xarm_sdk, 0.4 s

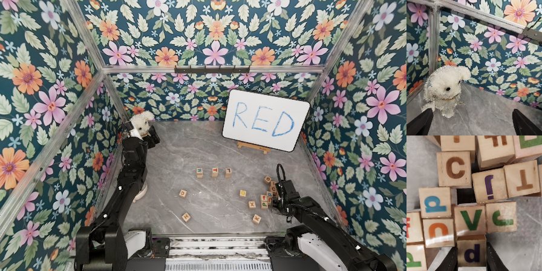R 160 -291 31, 31 -6 -95, -20 -98 0, 29. L 406 330 300, 98 14 -13, 17 -94 28, 93. Camera -122 63 907, 64 0 -77, -1 -100 0
right.set_servo_cartesian([160.3, -291.0, 31.0, -179.7, -18.7, -11.9])
right.set_gripper_position(263)
left.set_servo_cartesian([405.6, 330.4, 300.4, 115.1, -71.9, 74.1])
left.set_gripper_position(850)

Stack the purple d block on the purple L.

right.set_servo_cartesian([158.6, -291.1, 63.1, -179.7, -18.7, -11.9])
right.set_gripper_position(146)
left.set_servo_cartesian([405.5, 330.5, 300.6, 115.0, -71.9, 74.3])
